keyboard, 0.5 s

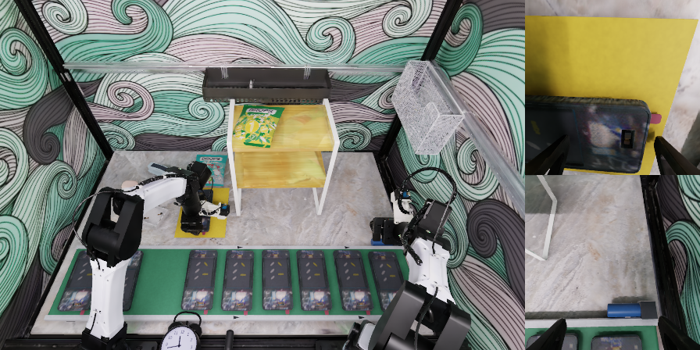R 372 745 445, -1 72 69, 100 1 0, 90. L -215 863 523, 0 100 5, 3 5 -100, 78. Camera 887, 0 76 65, 100 -1 0

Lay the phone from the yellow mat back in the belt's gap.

R> x1 L> d1 r9 i1 l1 x7
